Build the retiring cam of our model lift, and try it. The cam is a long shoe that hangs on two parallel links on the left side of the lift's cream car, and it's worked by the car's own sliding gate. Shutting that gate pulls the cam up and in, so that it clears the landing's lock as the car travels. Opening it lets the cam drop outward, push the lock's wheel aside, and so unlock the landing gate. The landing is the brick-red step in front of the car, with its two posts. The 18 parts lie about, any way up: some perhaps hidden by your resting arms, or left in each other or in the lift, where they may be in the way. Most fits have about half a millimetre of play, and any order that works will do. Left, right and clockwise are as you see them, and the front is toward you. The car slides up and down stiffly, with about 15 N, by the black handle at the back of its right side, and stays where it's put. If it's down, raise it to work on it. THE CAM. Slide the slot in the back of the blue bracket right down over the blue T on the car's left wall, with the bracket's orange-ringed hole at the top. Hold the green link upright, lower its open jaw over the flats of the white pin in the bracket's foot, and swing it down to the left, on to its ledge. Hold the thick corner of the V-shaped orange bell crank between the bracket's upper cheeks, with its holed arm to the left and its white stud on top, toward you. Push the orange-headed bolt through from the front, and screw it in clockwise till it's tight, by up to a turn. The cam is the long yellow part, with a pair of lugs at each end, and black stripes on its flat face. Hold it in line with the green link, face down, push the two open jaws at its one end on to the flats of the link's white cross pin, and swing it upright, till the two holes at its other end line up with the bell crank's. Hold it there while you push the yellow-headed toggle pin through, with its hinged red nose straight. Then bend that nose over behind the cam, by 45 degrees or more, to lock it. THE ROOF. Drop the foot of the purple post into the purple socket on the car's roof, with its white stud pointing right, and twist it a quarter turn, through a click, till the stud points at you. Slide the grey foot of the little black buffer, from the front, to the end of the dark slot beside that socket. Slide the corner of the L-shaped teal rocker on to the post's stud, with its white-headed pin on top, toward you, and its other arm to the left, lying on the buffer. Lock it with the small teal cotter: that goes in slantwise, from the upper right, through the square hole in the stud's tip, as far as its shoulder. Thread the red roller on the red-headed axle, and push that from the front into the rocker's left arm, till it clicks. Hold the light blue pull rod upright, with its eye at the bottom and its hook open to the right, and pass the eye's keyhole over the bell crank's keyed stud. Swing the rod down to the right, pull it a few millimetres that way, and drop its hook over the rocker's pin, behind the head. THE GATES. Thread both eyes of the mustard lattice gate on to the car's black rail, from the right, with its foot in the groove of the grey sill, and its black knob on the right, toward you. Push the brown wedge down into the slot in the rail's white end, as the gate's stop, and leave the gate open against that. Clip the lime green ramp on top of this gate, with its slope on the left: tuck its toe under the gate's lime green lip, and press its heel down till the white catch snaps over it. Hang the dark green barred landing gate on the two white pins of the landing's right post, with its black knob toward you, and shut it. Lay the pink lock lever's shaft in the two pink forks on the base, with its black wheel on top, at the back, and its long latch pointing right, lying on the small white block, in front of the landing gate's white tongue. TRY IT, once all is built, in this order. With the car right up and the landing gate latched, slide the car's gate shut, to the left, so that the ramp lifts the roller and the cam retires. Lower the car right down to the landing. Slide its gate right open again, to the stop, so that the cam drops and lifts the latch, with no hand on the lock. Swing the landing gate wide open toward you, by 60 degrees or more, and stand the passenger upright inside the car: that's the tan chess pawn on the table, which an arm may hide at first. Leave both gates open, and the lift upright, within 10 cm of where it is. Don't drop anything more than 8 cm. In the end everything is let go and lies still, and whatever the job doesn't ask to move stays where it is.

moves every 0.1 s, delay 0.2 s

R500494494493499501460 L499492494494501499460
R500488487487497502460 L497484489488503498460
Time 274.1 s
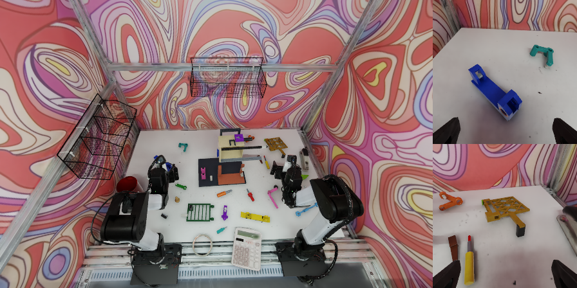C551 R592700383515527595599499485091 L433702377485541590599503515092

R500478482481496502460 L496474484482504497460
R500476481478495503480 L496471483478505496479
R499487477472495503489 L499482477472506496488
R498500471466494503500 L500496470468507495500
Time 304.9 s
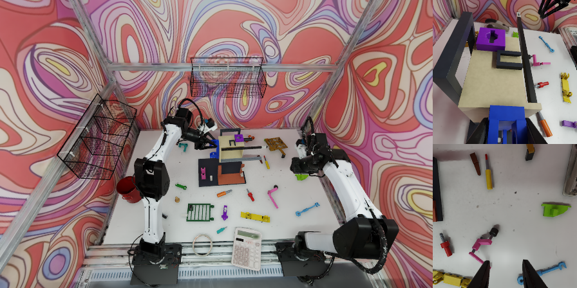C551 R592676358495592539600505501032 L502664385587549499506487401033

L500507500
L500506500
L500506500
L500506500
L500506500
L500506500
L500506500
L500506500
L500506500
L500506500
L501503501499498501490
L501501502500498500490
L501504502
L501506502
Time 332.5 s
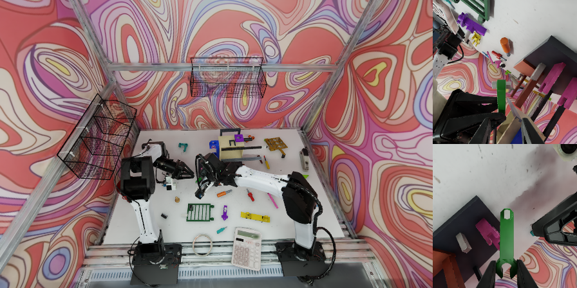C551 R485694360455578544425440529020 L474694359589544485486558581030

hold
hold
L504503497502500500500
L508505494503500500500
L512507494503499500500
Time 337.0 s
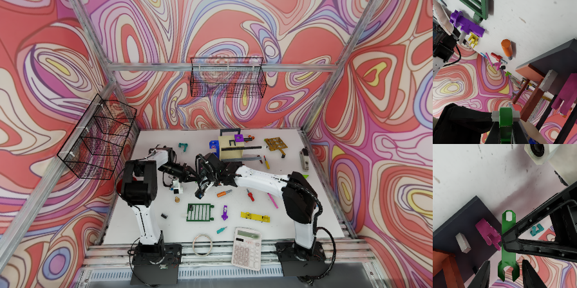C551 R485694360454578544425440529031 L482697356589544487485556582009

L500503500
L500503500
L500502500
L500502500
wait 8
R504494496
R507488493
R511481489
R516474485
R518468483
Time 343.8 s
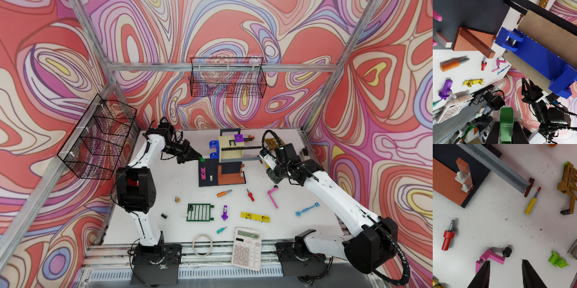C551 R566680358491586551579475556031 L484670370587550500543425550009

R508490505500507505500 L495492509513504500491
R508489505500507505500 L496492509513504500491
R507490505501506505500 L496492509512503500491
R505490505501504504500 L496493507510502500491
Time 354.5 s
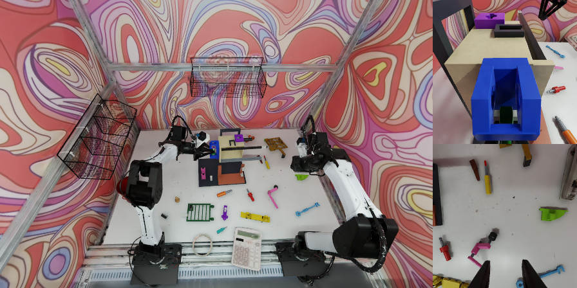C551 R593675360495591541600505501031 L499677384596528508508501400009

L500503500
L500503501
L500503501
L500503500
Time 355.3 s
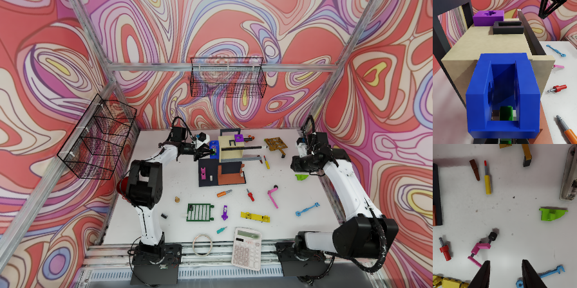C551 R593675360495591541600505501031 L499678384596528508508502400009

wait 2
L500503500
L500506500499500500491
L499508500498501500491
L499507500
L500503500
hold
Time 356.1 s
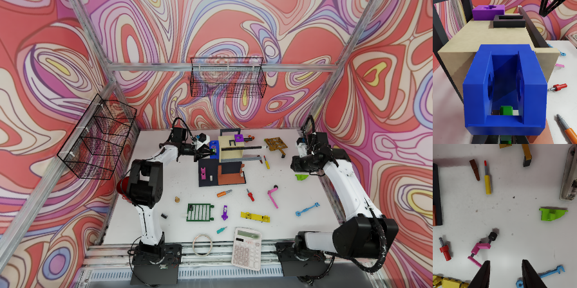C551 R593675360495591541600504501031 L499679384596528507507501400009

hold
hold
hold
hold
hold
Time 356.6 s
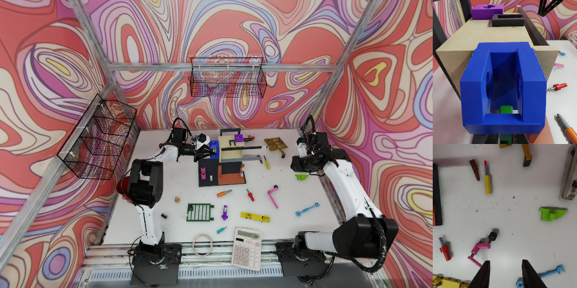C551 R593675360495591541600504501031 L499679384596528507507501400009

hold
hold
hold
L499501500500499500509
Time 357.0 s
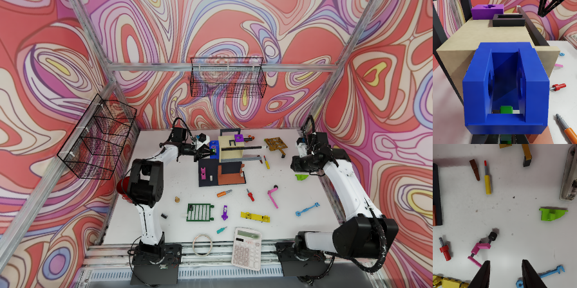C551 R593675360495591541600504501031 L499680385596528506506500400009

hold
hold
hold
hold
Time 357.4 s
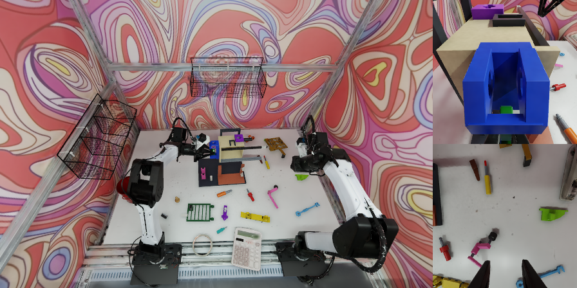C551 R593675360495591541600504501031 L499680385596528506506500400010

hold
hold
hold
hold
hold
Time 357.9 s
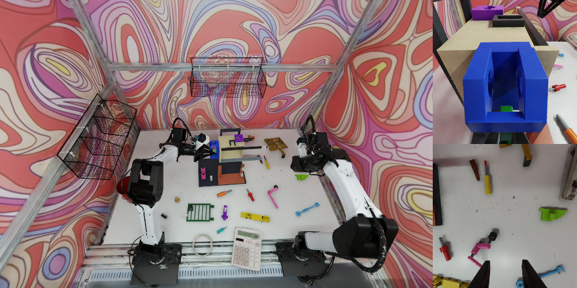C551 R593675360495591541600504501031 L499679385596527506506501400010

hold
L496501500
L494501500
L495501499
L493501499
L490502499
L490502499
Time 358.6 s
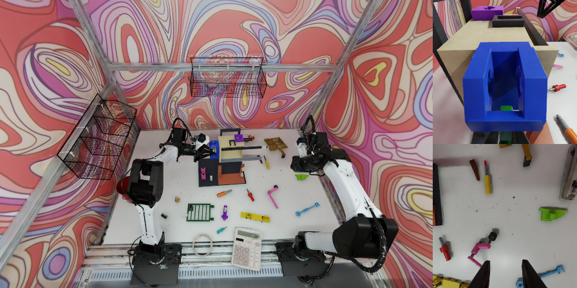C551 R593675360495591541600504501031 L499679384596526506506501400010

L490503499
L491503499497499502500
L491503500497499501500
L491503500497499501500
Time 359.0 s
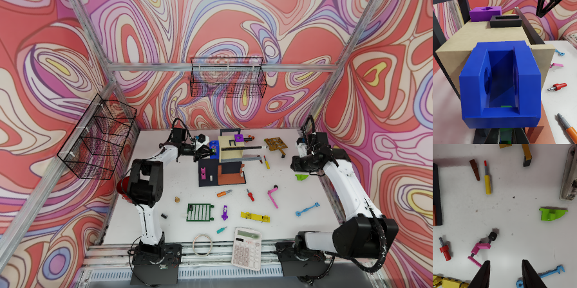C551 R593675360495591541600504501031 L499679384596526506505503400010

L491503500496499501500
L492503500496499501500
L492503500496499501500
L493503500496499501500
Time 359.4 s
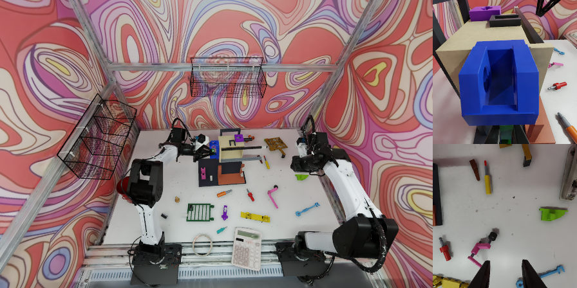C551 R593675360495591541600504501031 L499679384596527506505504400010

L493503500497499501500
L494502500497499500500
L495502500497499500500
L495502500497499500500
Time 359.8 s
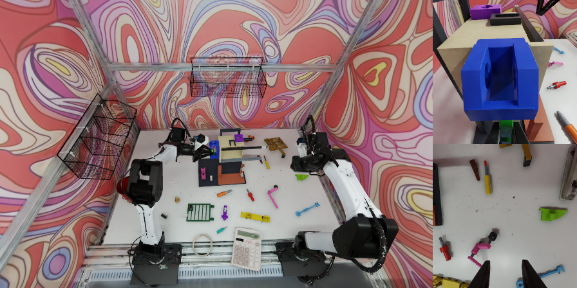C551 R593675360495591541600504501031 L498680384596527506506503400010

L496502500
L496502500
L497502500
L497501500
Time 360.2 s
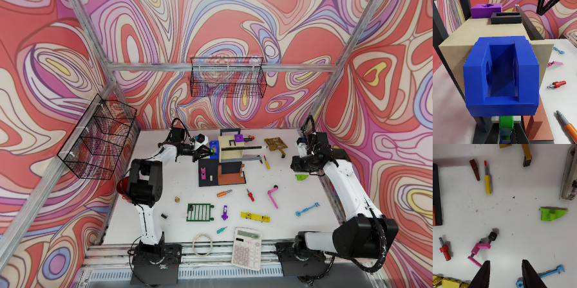C551 R593675360495591541600504501031 L498680384596528506506503400010

L498501500
hold
hold
hold
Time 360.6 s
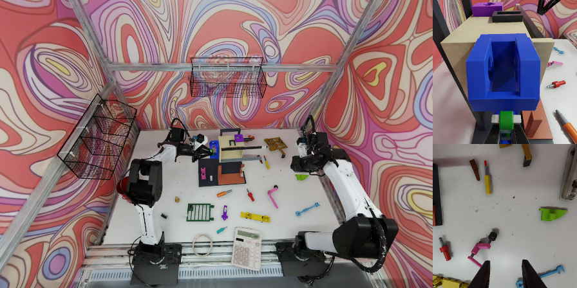C551 R593675360495591541600504501031 L497680384596528507506501400010

hold
hold
hold
L501500500500501500514
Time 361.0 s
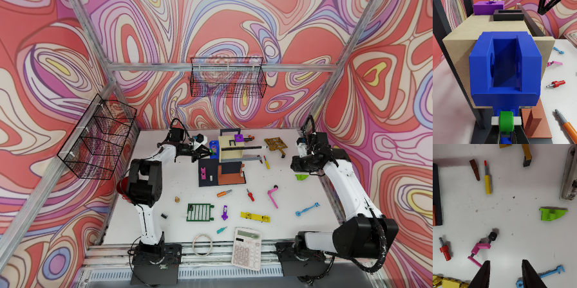C551 R593675360495591541600504501031 L497680384596528507507500400010

L502499500501501500506
L504497501503501499500
L507491501506503498500
L507490502507503498500
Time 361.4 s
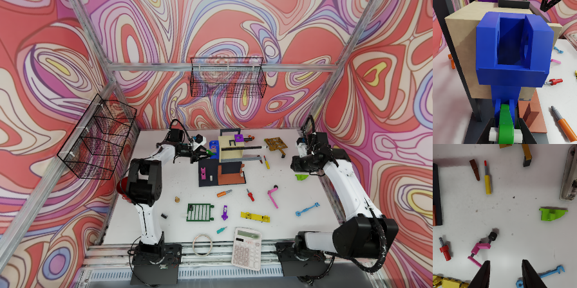C551 R593675360495591541600504501031 L495683384595530507509494401017

L505490502506502498500
L505490502506502498500
L504491501505502498500
L503492500503501498500
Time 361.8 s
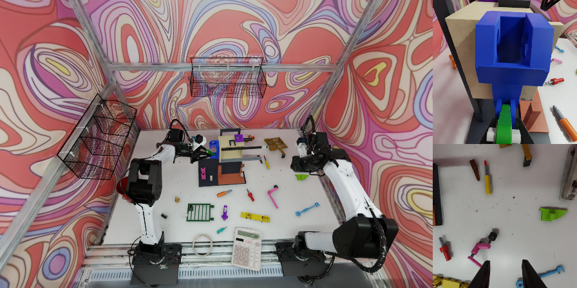C551 R593675360495591541600504501031 L495683384595530507508497400017

L502493500
L501493500
L500494500
L500495499
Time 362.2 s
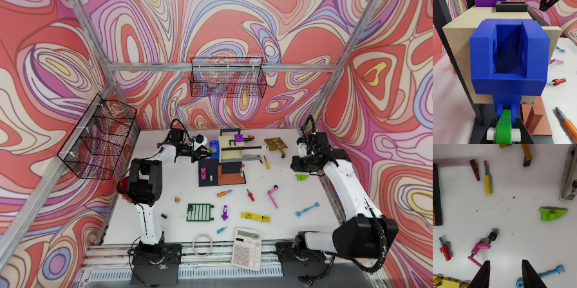C551 R593675360495591541600504501031 L496682385595529507507500400017

L499496499
L499497499
L499497499
L499497499
